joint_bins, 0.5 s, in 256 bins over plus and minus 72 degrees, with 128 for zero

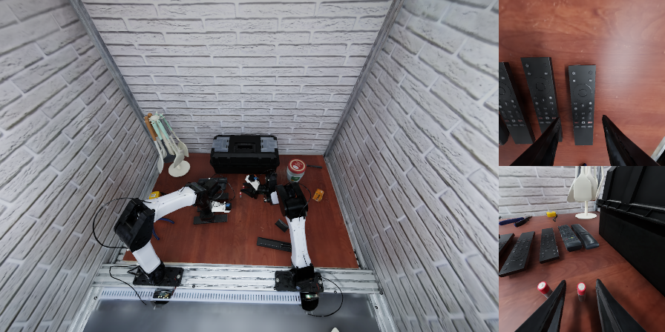R joints 15 135 68 41 -59 -21, 460 -47 35, 26 94 -24, 96 -27 -1, 42. L joints -33 102 70 -53 4 50, 271 107 60, 3 -10 -99, -99 -10 -2, 59. Camera -112 -102 932, 63 2 -77, 3 -100 -1

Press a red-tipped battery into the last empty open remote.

128 128 128 128 128 128 115 119 125 118 147 144 122 163
